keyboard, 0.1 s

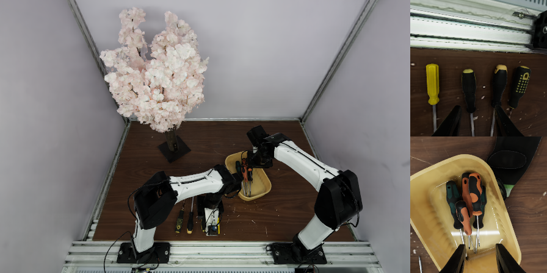R 235 748 453, 2 97 24, 100 0 -5, 35. L 0 798 236, -25 93 -27, -96 -27 -4, 40. Camera 881, 0 77 64, 100 0 0

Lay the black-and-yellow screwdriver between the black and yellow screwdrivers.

R> x1
